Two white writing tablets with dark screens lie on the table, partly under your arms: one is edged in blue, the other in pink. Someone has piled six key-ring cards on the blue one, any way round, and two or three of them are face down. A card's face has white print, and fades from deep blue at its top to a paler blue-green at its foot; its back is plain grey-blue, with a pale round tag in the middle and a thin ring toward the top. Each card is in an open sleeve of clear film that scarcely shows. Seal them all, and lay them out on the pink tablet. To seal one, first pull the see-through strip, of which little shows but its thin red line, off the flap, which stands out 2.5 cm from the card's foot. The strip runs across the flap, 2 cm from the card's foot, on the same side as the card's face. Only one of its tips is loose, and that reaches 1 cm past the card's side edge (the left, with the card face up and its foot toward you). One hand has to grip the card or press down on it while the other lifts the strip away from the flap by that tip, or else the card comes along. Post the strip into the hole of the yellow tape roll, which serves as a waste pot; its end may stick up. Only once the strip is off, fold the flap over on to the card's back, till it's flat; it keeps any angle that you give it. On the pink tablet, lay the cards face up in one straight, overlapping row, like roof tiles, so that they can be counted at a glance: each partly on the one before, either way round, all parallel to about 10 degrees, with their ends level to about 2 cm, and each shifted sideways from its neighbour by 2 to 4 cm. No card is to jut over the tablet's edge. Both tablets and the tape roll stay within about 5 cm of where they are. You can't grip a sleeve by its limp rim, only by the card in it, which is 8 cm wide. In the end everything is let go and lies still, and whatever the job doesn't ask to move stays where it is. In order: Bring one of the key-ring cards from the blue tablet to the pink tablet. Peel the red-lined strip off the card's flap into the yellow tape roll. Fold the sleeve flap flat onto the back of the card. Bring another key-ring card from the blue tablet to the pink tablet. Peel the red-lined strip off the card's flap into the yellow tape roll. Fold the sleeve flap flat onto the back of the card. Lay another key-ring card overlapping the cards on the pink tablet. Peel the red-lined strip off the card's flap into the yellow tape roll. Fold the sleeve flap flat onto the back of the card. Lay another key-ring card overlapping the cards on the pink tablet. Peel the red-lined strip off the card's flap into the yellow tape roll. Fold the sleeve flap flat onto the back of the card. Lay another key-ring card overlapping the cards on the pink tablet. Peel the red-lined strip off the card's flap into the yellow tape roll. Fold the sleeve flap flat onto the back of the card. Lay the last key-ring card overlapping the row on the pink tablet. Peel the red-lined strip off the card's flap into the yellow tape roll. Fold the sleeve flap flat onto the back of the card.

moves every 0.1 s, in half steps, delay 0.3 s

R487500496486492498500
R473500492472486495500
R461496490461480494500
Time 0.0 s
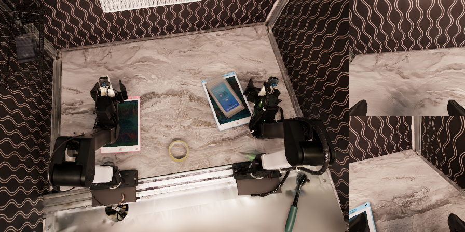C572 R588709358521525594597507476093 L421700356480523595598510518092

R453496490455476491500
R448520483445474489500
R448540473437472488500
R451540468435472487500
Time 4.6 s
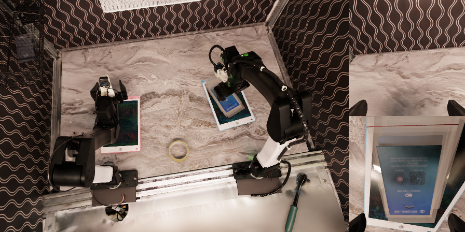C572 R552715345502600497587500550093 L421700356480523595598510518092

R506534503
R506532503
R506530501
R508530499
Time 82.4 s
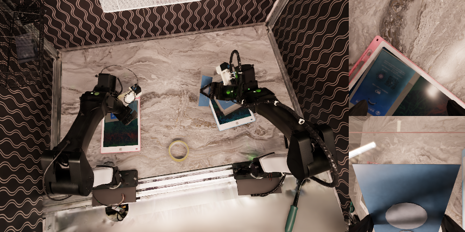C572 R524702344425558532566572524076 L443711328525594521569498428091

R419406487512466561500 L542426564539466448500
R422404481513462559500 L542422564539468446500
R424400480514456553500 L545418562535472445500
R425396476514452551500 L547414560534476443500
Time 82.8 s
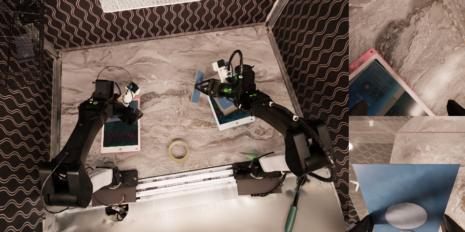C572 R515693345410534528541586529076 L449708327541586531578485440091

R427392474517448547500 L547410560530480440500
R427386474519448548500 L550408557528486440500
R450402474521460536500 L550404553528490440500
R472422473518474525500 L551402549528492440500
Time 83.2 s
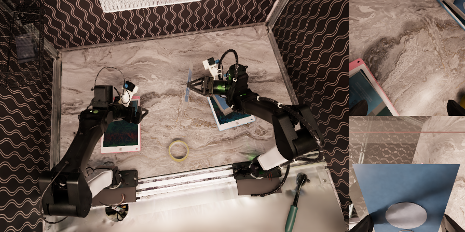C572 R504688344402513512516594531076 L456705328555573539580466451091

R490436476518484515500 L551400545526494437500
R493448483516490511500 L554396543526496437500
R492456487513492508500 L556390542524502439500
R492458489513494508500 L561388538522508441500
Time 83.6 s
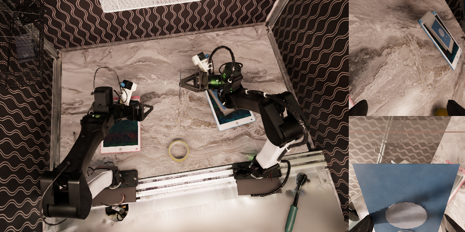C572 R498681343400499496497594534076 L462701329570557542571443458091

R493462491513496508500 L561390536517514444500
R495472493509498506500 L560394528515518446500
R499482496506498503500 L543406525519514460500
R500488498 L539408521520516465500
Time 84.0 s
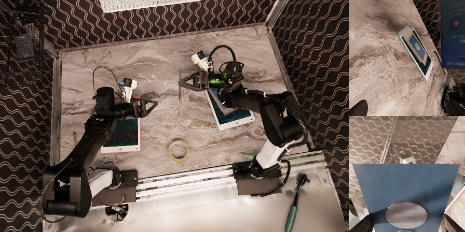C572 R497677342400496493494593536076 L470695330583538541553424463091

R500492498 L536412518522516467500
R500496500 L538416518522518467500
R500498500 L529422519524512476500
L526420516528510478500
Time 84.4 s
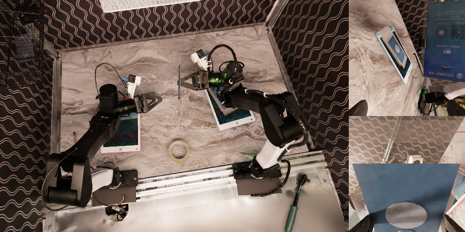C572 R496675341400495492492592539076 L476690331592524532535412467091

L522418516530508479500
L521422518528508478500
L521426518528508480500
L522426516528506480500
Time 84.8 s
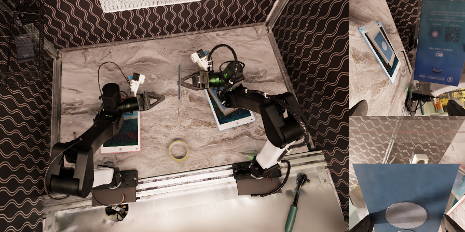C572 R497674341401495491491591539076 L480687331596515525523407470091

L522424514530506480500
L518426515531504483500
L512430516533502485500
L507434517534500489500
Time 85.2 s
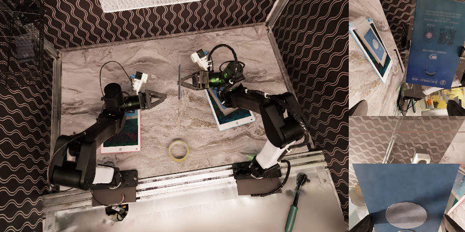C572 R497674341401495491491592539076 L483686331597510520515405473091

L505436517534498491500
L505440517534498491500
L505440517534498491500
L504446515532498493500
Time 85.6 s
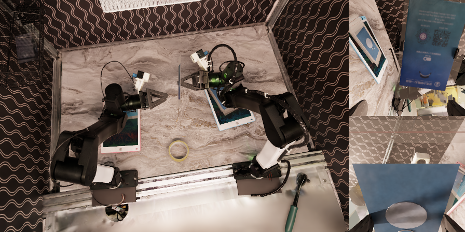C572 R497675341401495491492592539076 L484684331598506518511404474091

L502458511527496494500
L501472506521496495500
L499480504517498497500
L500486502512498498500
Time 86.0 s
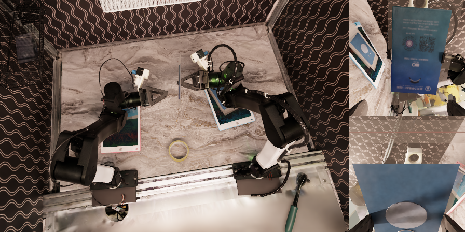C572 R497675341401495491492592539076 L485680332598503518509406467091

L498494502506498499500
L497498504
hold
hold
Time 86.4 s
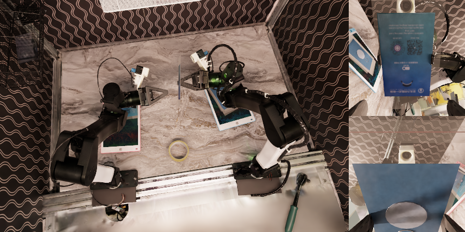C572 R497675341401495491492592539076 L485677333598500518508408461091

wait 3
L520504503
L538506504496500501500
L546506505
L543504507
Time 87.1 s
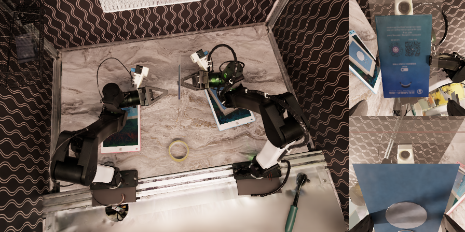C572 R497675341401495491492592539076 L485676333598500519508409459091

L529504511496498501500
L523506510
L521506507
L522506504
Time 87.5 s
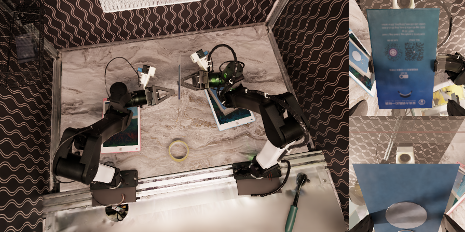C572 R497675341401495491492592539076 L492677333598500518507408460091

L522504502
L520504501
L520504503
L514504502
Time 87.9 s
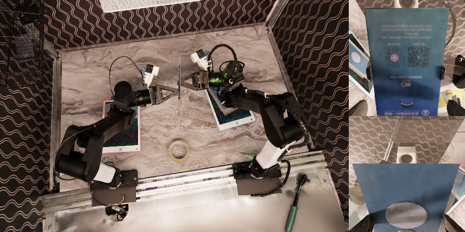C572 R497675341401495491492592539076 L495677334598501518508408461091

L508502503
L504502501
hold
hold
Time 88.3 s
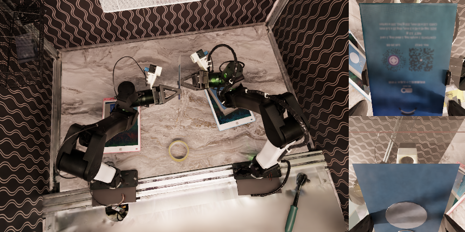C572 R497675341401495491492592539076 L497678334598501519508408462091

hold
hold
hold
hold
hold
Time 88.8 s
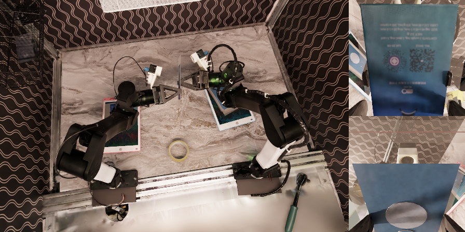C572 R497675341401495491492592539076 L497678334598501519508408462091

hold
L500500500500500500470
L500500500500500500470
L500500500500500500484
